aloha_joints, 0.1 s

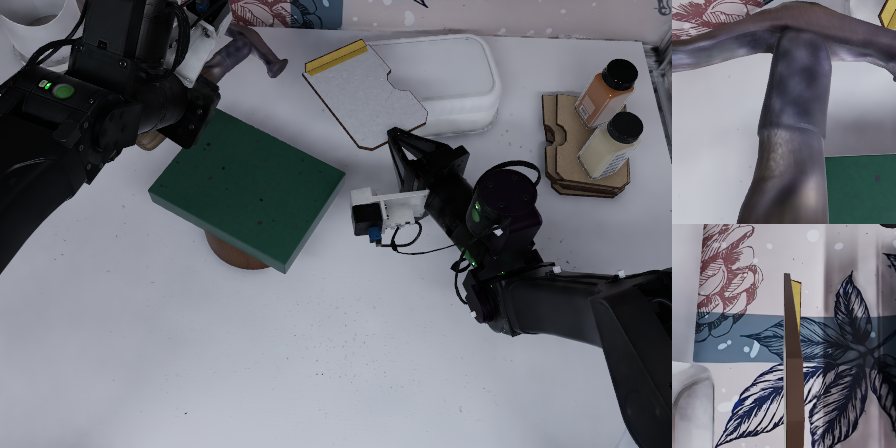R joints 21 106 43 60 -11 -91, 446 -94 169, 83 55 -6, 5 3 100, 5. L joints -20 98 93 -39 -3 15, 451 144 248, 68 -19 -71, -47 -85 -22, 31. Camera -12 4 833, 45 -3 -89, 1 -100 4
[-0.350, 1.714, 1.623, -0.685, -0.058, 0.255, 0.36, 0.367, 1.843, 0.743, 1.045, -0.196, -1.593, 0.05]

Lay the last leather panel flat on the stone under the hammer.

[-0.353, 1.707, 1.615, -0.684, -0.052, 0.251, 0.01, 0.373, 1.780, 0.707, 1.040, -0.439, -1.606, 0.00]
